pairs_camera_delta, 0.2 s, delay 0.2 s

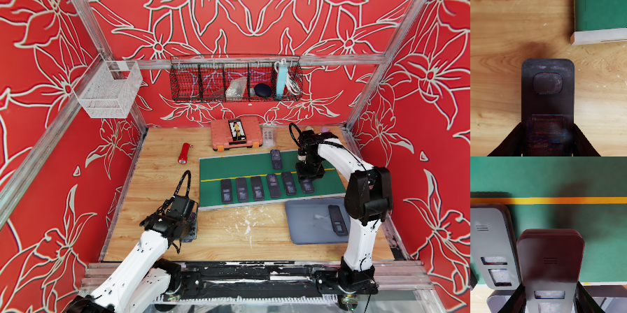R 303 101 907, 4 64 77, 100 -10 3, 47. L -184 281 809, 1 34 94, 100 -2 0, 47. Camera 864, -2 -61 -79

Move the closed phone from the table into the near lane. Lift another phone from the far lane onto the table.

R: position x=+3 y=+1 z=+13 rotation rx=+0.7 ry=-1.3 rz=-0.2 grip=-44 | L: position x=+0 y=+13 z=+8 rotation rx=+1.7 ry=+0.5 rz=+0.3 grip=-45
